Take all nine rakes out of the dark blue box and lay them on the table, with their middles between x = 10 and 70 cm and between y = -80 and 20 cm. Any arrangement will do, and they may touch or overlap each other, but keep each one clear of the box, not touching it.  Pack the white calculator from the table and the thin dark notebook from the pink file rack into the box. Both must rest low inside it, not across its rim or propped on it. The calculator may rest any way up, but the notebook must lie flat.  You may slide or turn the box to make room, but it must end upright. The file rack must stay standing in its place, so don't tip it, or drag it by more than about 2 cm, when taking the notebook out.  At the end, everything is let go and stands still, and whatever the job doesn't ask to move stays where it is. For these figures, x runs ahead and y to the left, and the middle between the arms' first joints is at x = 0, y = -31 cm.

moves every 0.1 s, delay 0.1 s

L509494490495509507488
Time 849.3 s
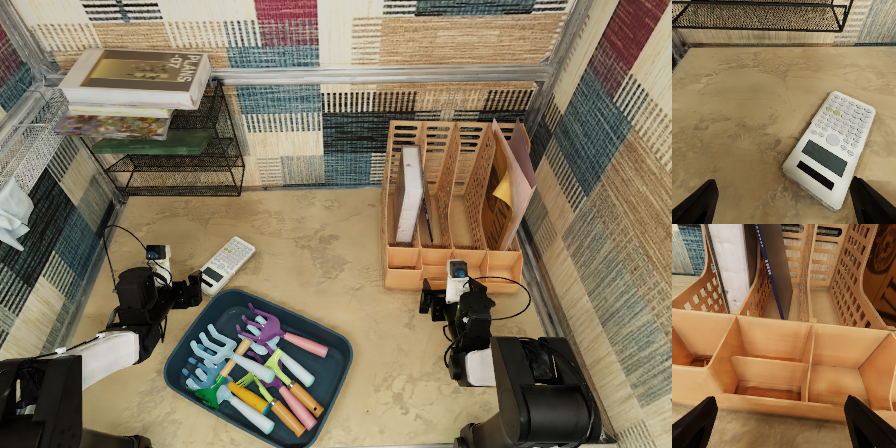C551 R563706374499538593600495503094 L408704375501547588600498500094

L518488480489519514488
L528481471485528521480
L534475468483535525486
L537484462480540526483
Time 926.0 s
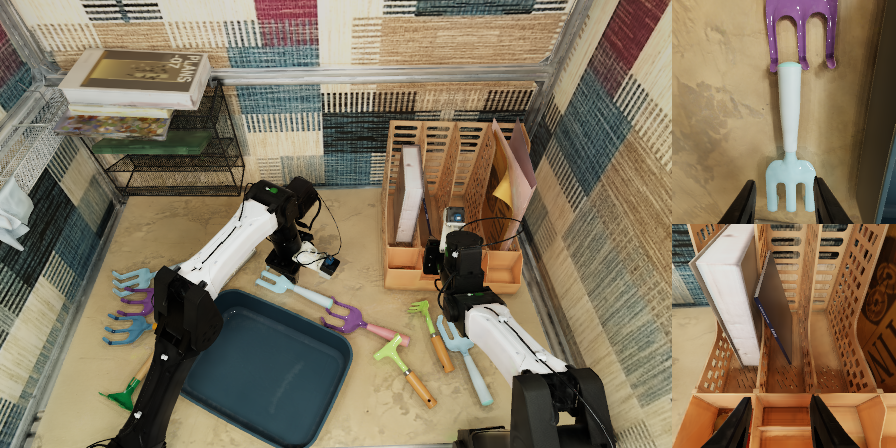C551 R558687387503550586600501496044 L478700377515599496453503412040

R507517558504485500500
R503504560508485500500
R498495554510486500500
R494488545510489500500
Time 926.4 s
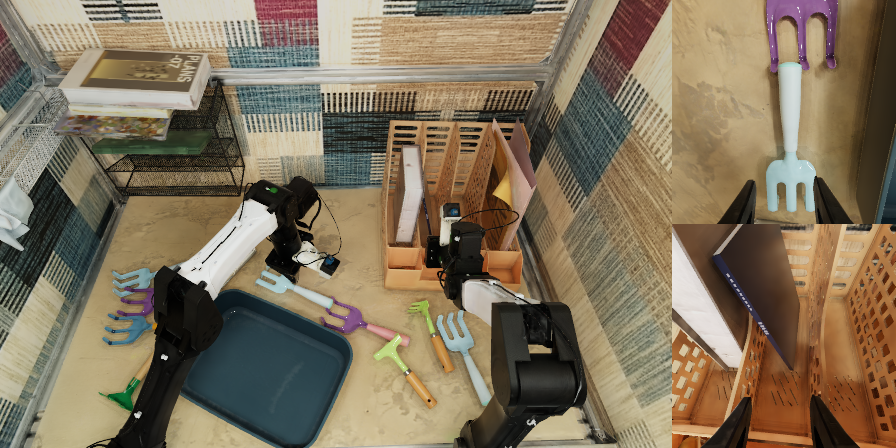C551 R561700402494555584600503506044 L478700377515599496453503412040

R494488541509493500500
R498488529507496499500
R500488518506497499500
R501487510505498499500
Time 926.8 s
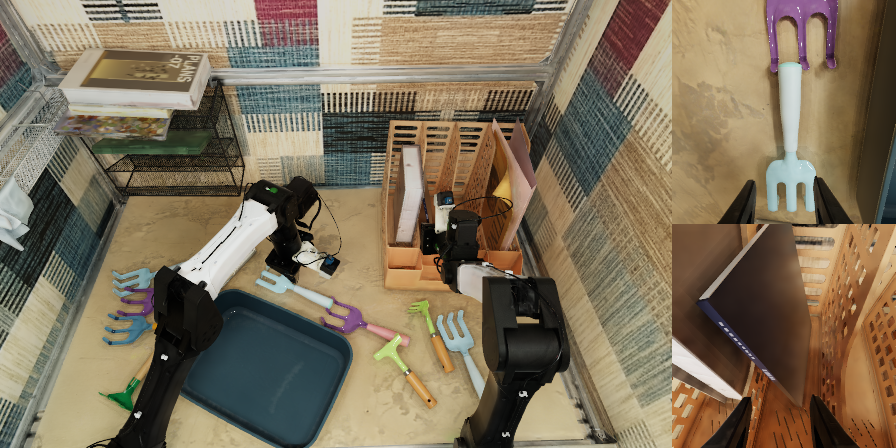C551 R559700410490552585599503510044 L478700377515599496453503412040

R501487508505498499500
R501487508505498499500
R502487508504498499500
R502489507504499499500
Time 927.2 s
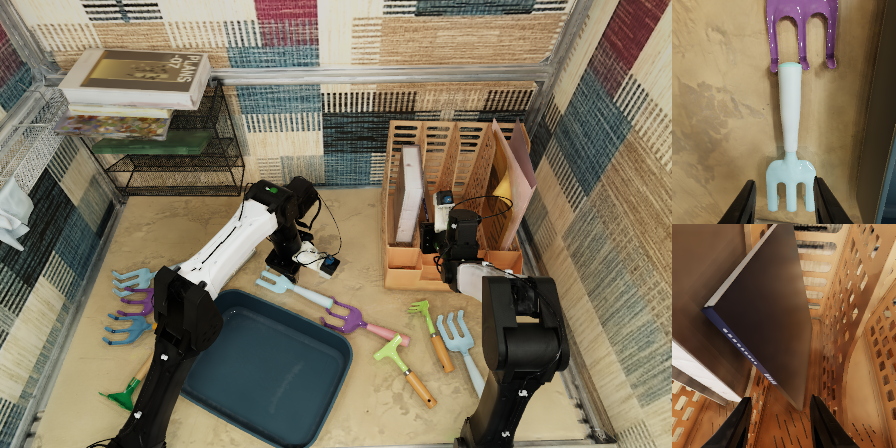C551 R559698411489550586599502512044 L478700377515599496453503412040

R503493505
R503499501
R502502500
R501502500
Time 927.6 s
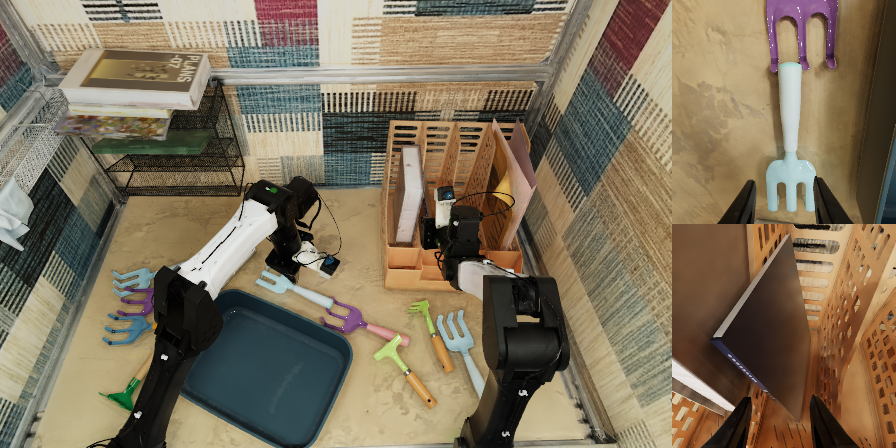C551 R560696413489547587599501512044 L478700377515599496453503412040

hold
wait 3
R501500501
R503500503
R502500509
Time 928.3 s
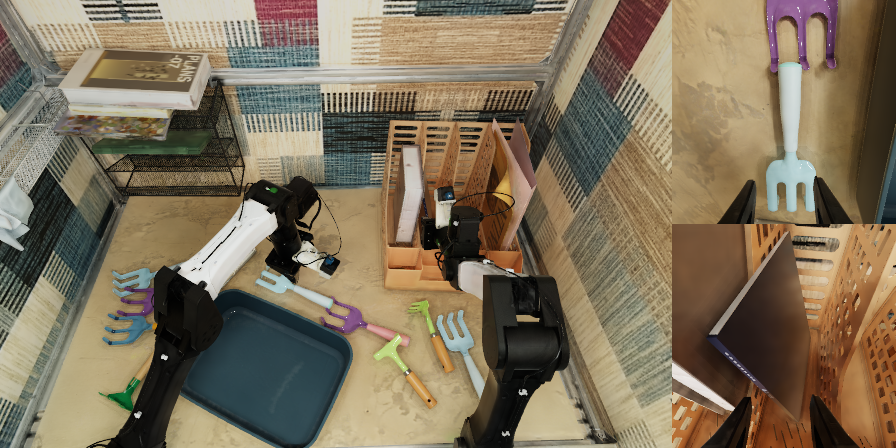C551 R560697413489548587599501512044 L478700377515599496453503412040

R501500514
R499501511
R498503505
R500503503498502500500
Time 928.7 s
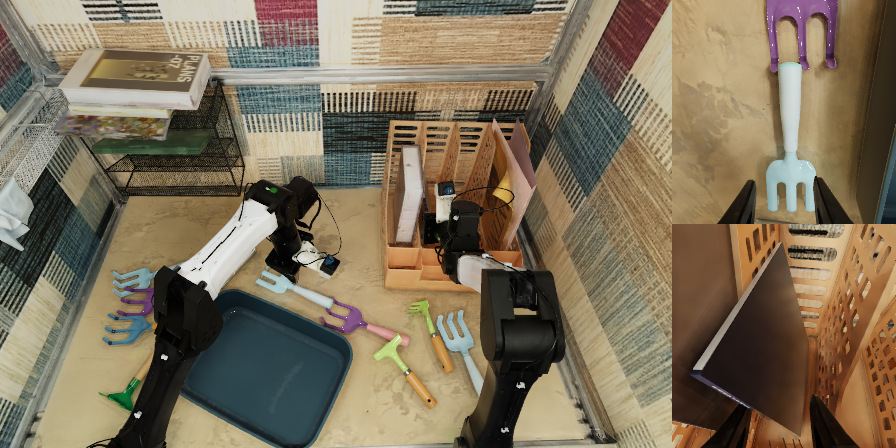C551 R560696417489546588599501512044 L478700377515599496453503412040

R503503504498505500500
R504503506498507500500
R506504506498509501500
R507504504497510501486
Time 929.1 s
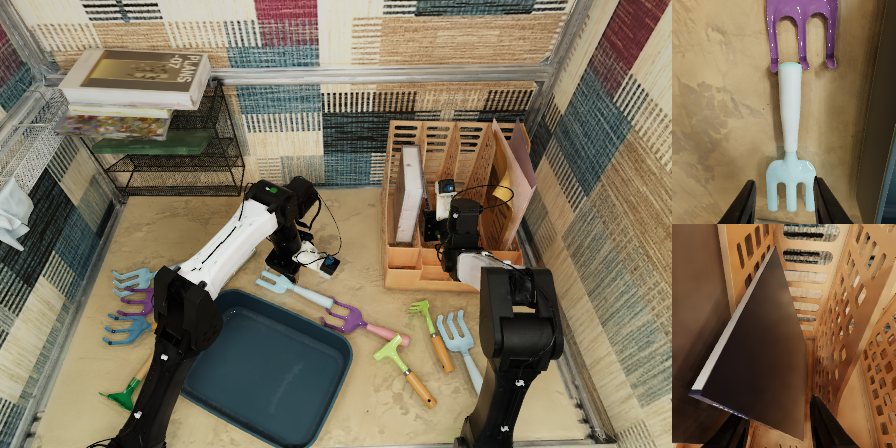C551 R562696419492546589600500509044 L478700377515599496453503412040

R507505502497511501486
R506505500497511501476 L487501504500488499508
R506506499497511501483 L474502509500476497508
R504507498497508501477 L457503515500461494515
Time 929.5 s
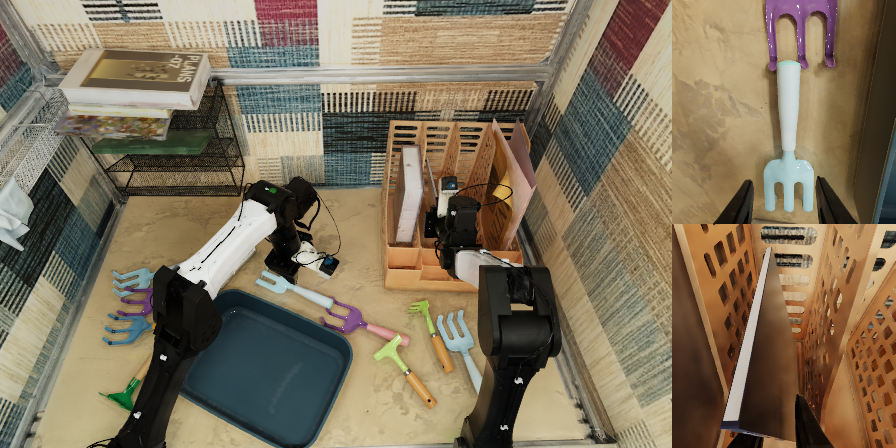C551 R564695420500546589600500500014 L474701376515599494460500408048

R502506498497506501485 L450499524503450491511
R498508497497503502495 L449500528505444490516
R496508497497502501495 L452502530505442490511
R496507497497502501495 L454506530505443489516
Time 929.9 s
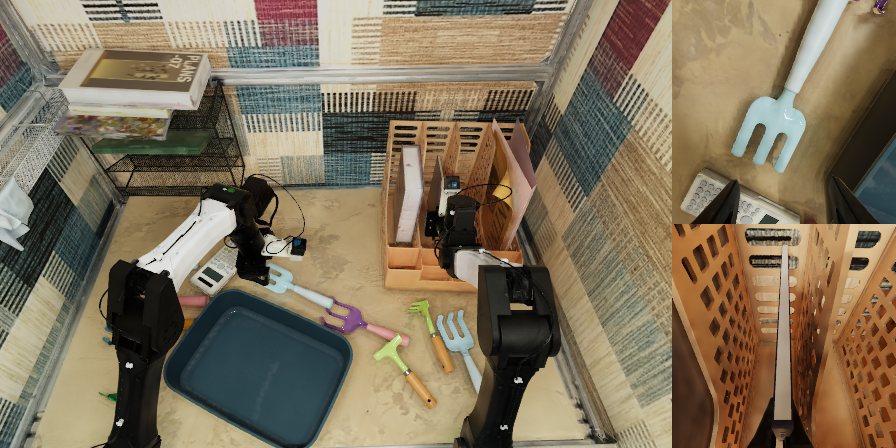C551 R566695420503545589600500497006 L453702380520598504512502401068

R496508497497502501495 L452509531504445489511
R497496493497501501495 L447513531504449489515
R497485489497500501495 L443515532505453490510
R496473484497499501495 L451514528505461491511
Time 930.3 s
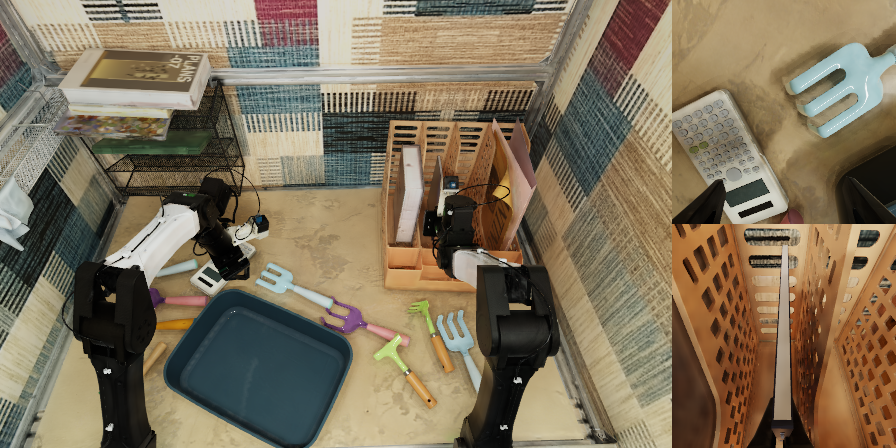C551 R565695420504546589600501495006 L437706386522596515556500417086

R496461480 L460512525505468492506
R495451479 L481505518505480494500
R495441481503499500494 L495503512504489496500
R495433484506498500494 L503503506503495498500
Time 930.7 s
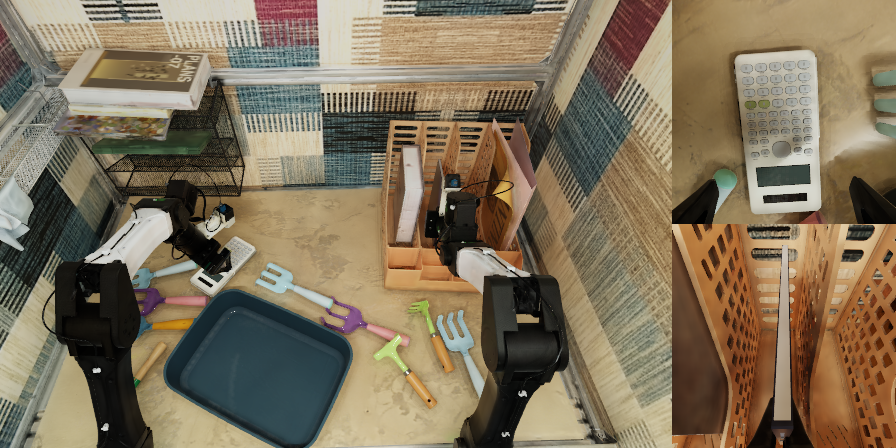C551 R564691413504554584600501495006 L423709391521595524580497440093

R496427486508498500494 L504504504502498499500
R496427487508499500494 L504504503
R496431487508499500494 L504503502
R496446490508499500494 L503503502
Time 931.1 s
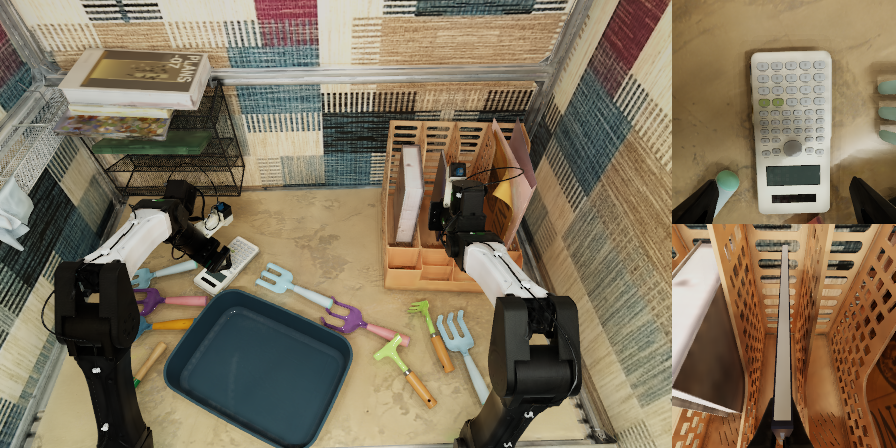C551 R564678410503554584600501496006 L423709392522594526581497442093

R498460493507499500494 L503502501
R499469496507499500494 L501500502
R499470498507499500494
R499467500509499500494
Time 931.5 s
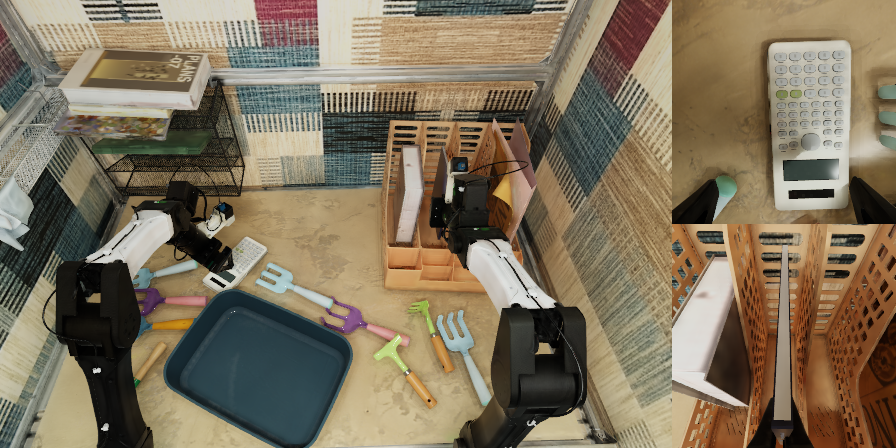C551 R563675408503555583600501496006 L424710392522594527581498442093

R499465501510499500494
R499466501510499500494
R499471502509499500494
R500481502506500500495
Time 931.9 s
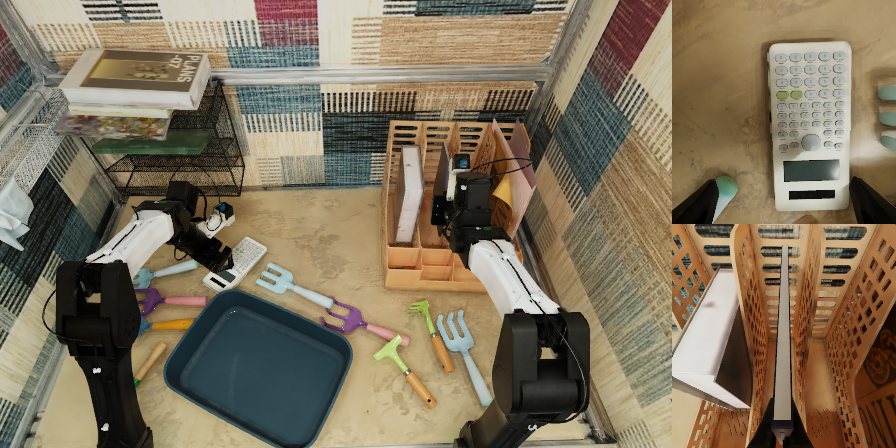C551 R563670408503552585600501496006 L424710392522594527581498442093

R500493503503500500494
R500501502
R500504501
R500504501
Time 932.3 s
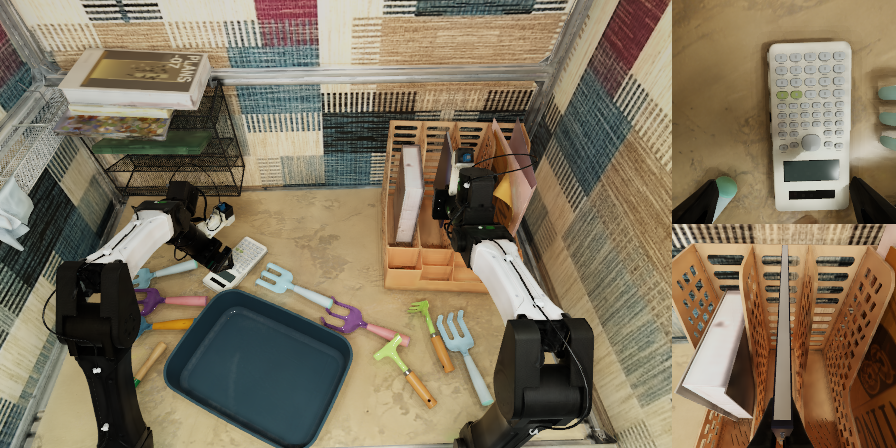C551 R563665408503547588600501496006 L424710392522594527581498442093

R500504501
R500504501
R500505501
R500505501
R500504501
R500505500
R500504500
R499501485499499499494 L510503502
R499496469 L520506505500499500500
R498493447499498497494 L528509508
R497485433500497497494 L530512511500497500500
R493485427501496496494 L519516513500496500500
R491493427499496496494 L508520513500496501500
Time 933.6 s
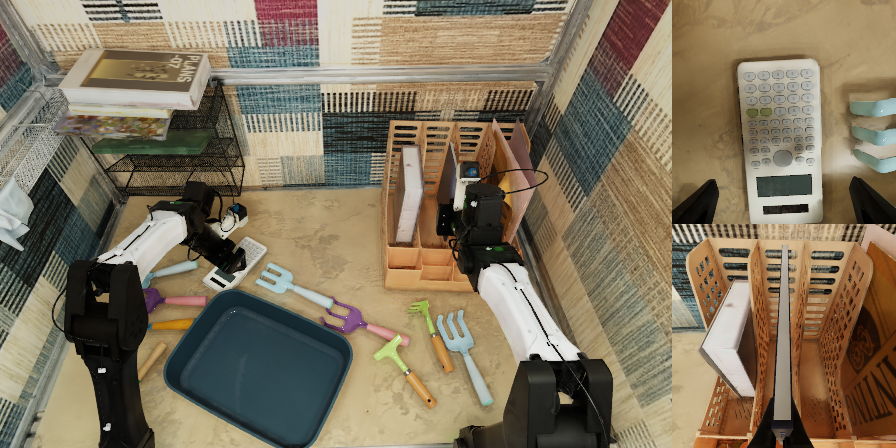C551 R563662394503546589600500497006 L433711392523594526580497440093

R480508432496491490495 L501522511500496501500
R472519437494487484494 L497523511501497501500
R459527446494480474494 L497525509
R452530452494476467495 L498529506
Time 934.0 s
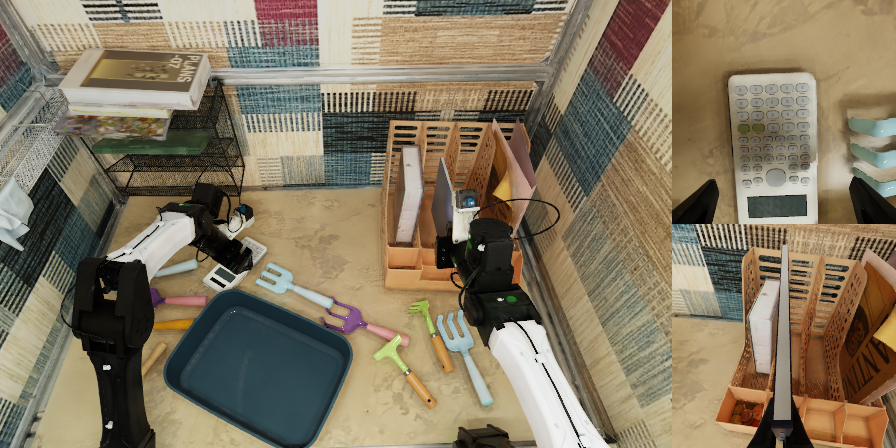C551 R552658371494542591599489512006 L435714394523593528581498441093

R447529458496474462494 L497531504
R446528460497474459494 L497530504
R448526461498474458494 L497528505
R451524462499475457495 L498527505
